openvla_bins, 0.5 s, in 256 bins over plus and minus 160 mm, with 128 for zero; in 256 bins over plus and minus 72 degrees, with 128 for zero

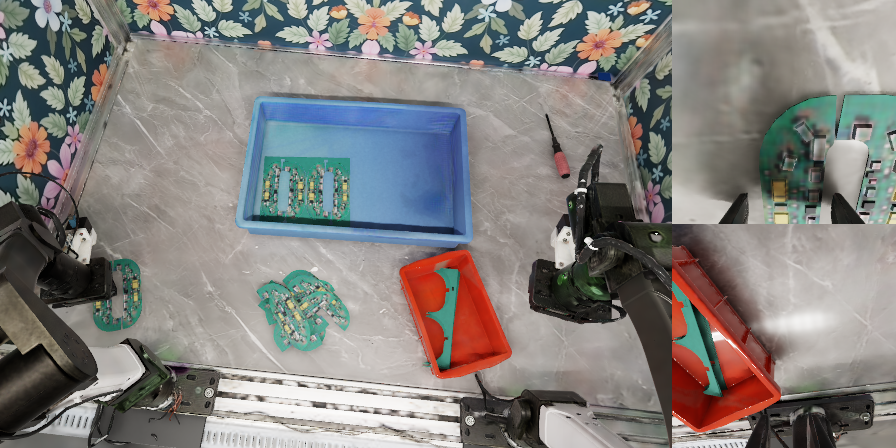R 314 122 682, -2 39 92, 97 25 -8, 18. L -430 124 816, -3 37 93, 98 -16 10, 46. Camera 824, 2 -38 -92

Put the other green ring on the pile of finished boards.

128 128 128 128 128 128 49 128 128 126 128 128 127 67
